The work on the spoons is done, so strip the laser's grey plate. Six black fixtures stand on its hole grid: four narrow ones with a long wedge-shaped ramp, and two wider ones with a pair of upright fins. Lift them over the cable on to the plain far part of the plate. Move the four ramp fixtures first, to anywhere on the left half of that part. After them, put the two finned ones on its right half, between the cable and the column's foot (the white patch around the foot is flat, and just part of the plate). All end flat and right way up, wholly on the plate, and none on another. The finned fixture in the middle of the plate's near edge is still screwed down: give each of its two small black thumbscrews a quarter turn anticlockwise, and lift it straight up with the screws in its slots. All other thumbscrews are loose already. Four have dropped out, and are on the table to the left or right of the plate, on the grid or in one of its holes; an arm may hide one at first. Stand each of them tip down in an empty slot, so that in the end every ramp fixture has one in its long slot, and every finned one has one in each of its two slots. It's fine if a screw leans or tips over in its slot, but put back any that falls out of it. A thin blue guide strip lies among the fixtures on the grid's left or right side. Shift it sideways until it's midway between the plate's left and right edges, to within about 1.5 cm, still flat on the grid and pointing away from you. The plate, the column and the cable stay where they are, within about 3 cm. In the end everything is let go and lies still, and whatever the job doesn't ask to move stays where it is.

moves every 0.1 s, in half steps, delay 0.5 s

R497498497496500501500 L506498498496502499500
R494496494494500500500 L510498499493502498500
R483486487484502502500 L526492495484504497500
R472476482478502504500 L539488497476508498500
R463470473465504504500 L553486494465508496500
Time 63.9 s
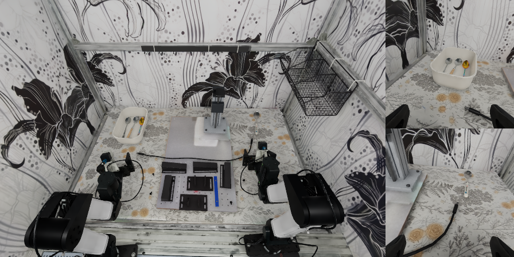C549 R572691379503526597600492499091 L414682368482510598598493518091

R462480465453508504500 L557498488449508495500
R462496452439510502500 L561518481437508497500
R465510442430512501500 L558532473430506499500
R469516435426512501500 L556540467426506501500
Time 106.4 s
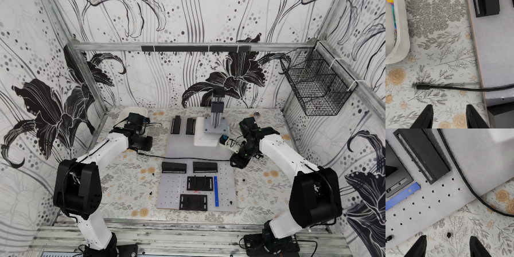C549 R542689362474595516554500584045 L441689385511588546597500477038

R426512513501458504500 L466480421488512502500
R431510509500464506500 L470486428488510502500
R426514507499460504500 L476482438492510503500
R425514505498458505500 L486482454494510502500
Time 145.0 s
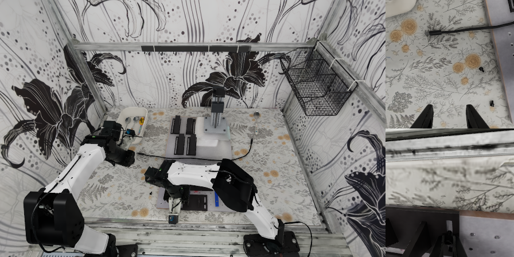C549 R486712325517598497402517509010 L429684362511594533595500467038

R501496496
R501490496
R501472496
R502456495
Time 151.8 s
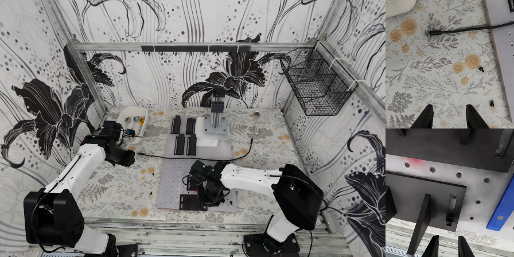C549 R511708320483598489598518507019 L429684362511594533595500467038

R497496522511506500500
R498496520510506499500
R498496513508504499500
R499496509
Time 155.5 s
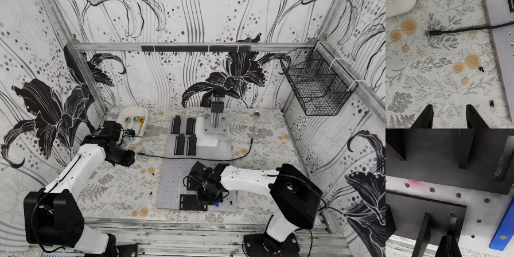C549 R510711324481598496598519505000 L429684362511594533595500467038

R503510497522380501500
R504508499524360502500
R506510498528350501500
R506510498529346503500
R506510500530344502500
R504510501530342502500
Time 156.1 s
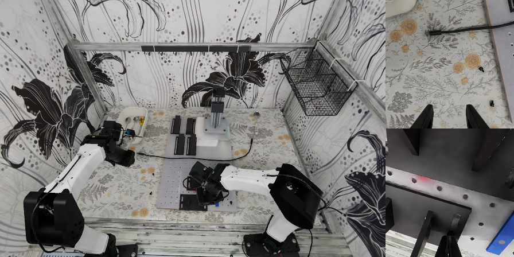C549 R510711324481598496593519532000 L429684362511594533595500467038

R504510501532342501500
R505510502532342501500
R505510502523384500500
R506510504516426498500
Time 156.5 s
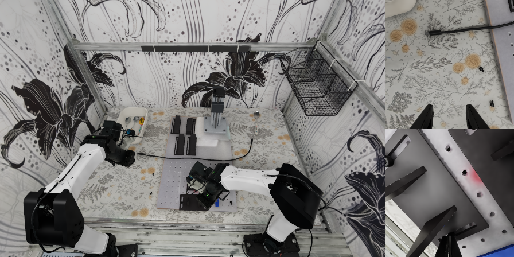C549 R510711323481598494549514586000 L429684362511594533595500467038

R503510503510460499500
R503510503506478498500
R503510503503488497500
R503510503503492497500
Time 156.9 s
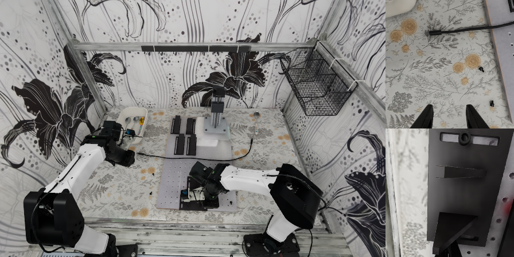C549 R510711323482598494488504599000 L429684362511594533595500467038

R503510503503494497500
R503510503
R506506504
R506504504
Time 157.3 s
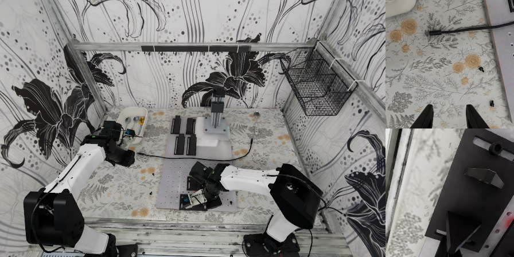C549 R510711322483598494466500594000 L429684362511594533595500467038

R506496504
R507486502
R508484504
R506480504
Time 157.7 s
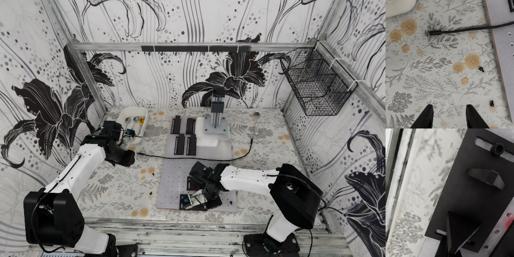C549 R510711323483598494465500594000 L429684362511594533595500467038

R506482504495538498500
R503482503486580496500
R499482504480616497500
R497482503475634496500
R497480503475642496500
R495480504475648496500
R493480505476650498500
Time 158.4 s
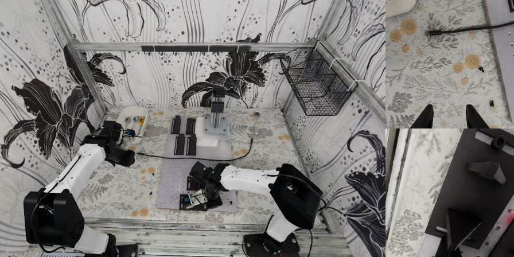C549 R512711323485599495477502597000 L429684362511594533595500467038

R492480507476652498500
R492480507476652498500
R492480507476652498500
R492480507476652498500
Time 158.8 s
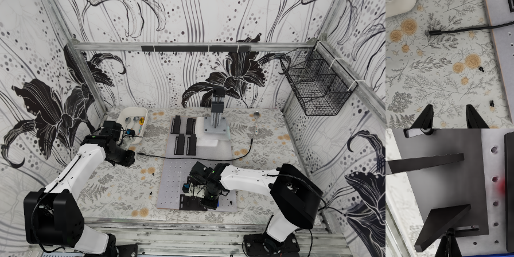C549 R512711322485599494540512591000 L429684362511594533595500467038

R492480507476652498500
R491480505476650498524
R491480505474650499524
R491480505474652499515
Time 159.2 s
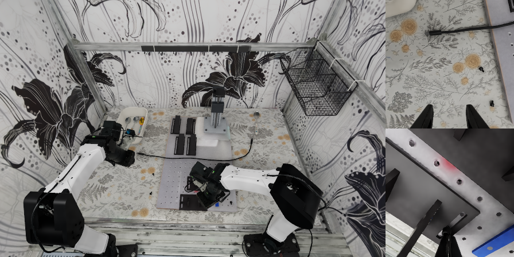C549 R512711323484599494590517540000 L429684362511594533595500467038

R491480505474652499500
R491480505483610500500
R492480507490570501500
R492480507497536503500
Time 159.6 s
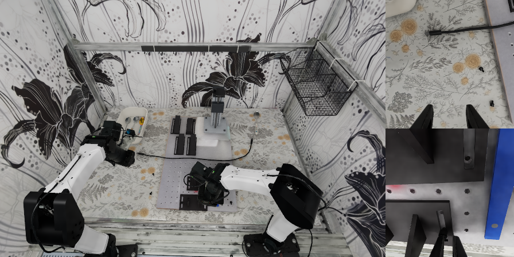C549 R512711323484599495594513468023 L429684362511594533595500467038

R492480507499518504500
R492480507501510504500
R492480507501506504500
R493482505
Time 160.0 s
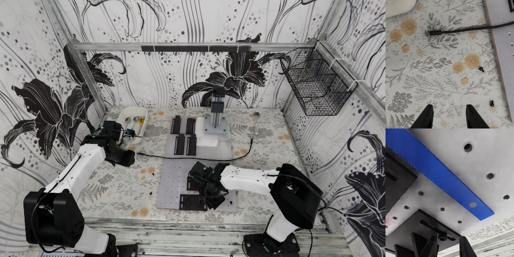C549 R512711323484599495561506421023 L429684362511594533595500467038

R498486501
R501492497
R503496497
R502500499
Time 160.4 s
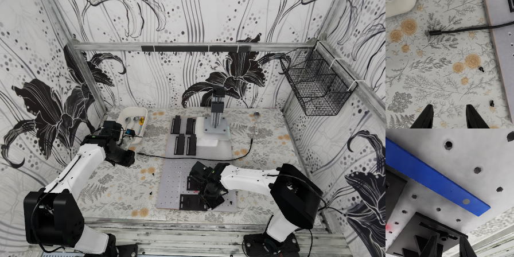C549 R511710324483598496554506416023 L429684362511594533595500467038

hold
hold
hold
R498502501
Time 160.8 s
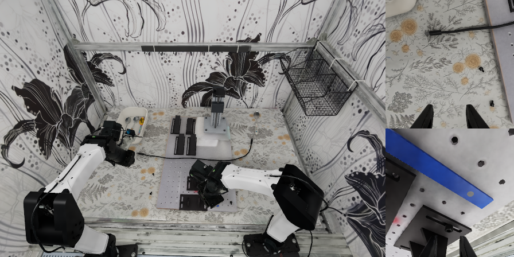C549 R511708324482598496554506416023 L429684362511594533595500467038

R498504501
R496510499
R496516499
R496516499
R497522499
R501528496
R502530495
R506532492
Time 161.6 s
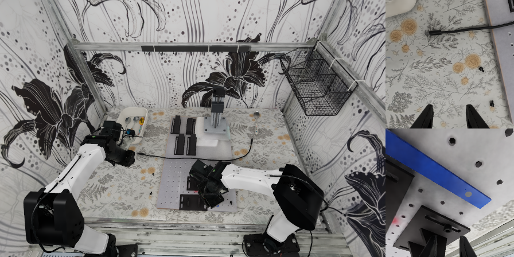C549 R511708324482598496553507416023 L429684362511594533595500467038

R507530491496500495500
R509526490496500495500
R509524490496500495493
R509524490496500495493
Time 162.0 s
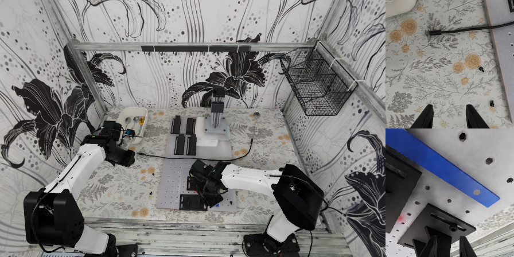C549 R510708325480598498553509416023 L429684362511594533595500467038

R509524490496500495488
R508520493496500495489
R502512495499500498492
R502510499499500498495
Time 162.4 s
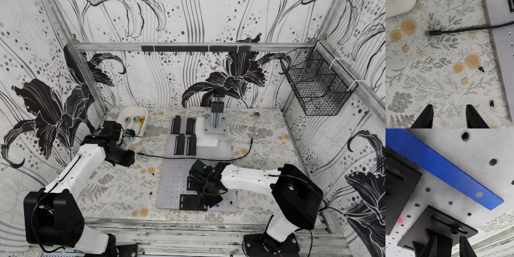C549 R510709325480598498553509416020 L429684362511594533595500467038

R504510499
R504510499
R504510499
R504510499
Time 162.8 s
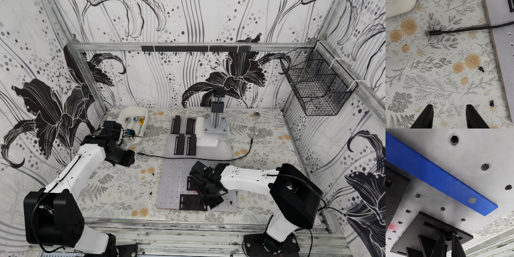C549 R511711324481598496553507416002 L429684362511594533595500467038

R504510499
R504510499
R504510499
R504510499
R504510499
R504510499
R504510499
R504510499
R504508499499500498519
R504504499499500498519
R503502497499500496514
R509502490496498495500
R509502490496498495500
R509502490495498493500
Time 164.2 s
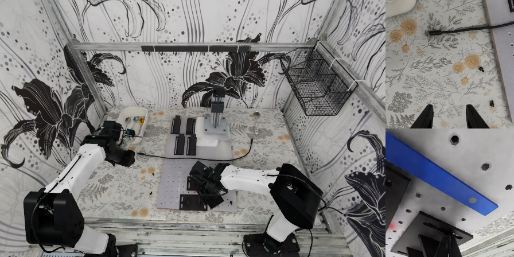C549 R510711324481598496553507416005 L429684362511594533595500467038

R509502488494500496500
R509504488494500496500
R509508488494500496500
R509510490495498493500
R509512490495498493500
R509512490495498493500
R509512488494500496500
R509512488494500496500
R509512488494500496500
R511512488495498493500
R511512490495498493495
R511512490495498493495
R509512488494498496500
R507512491496500495500
R507512491496500495500
R509512490496500495500
